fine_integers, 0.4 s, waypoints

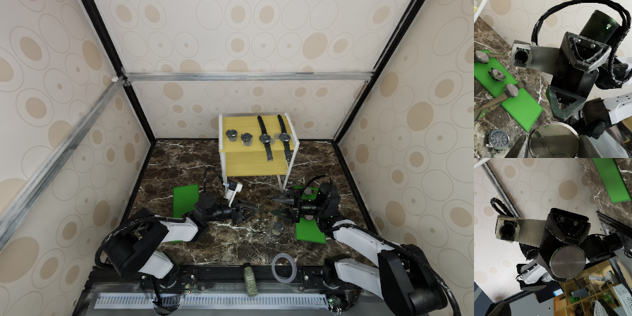R 205 -92 208, 7 100 -6, -45 -2 -89, 62. L 203 -16 192, 14 -99 -3, -72 -13 68, 39. Camera -119 53 876, 64 0 -77, 0 -100 1
20486,-9213,20776,-15802,4336,3087,6225,20262,-1606,19199,15589,-5480,7430,3885

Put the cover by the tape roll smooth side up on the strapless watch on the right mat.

20474,-7533,23333,-15592,2958,2980,6302,20611,-1890,22931,13907,-4795,8306,3532
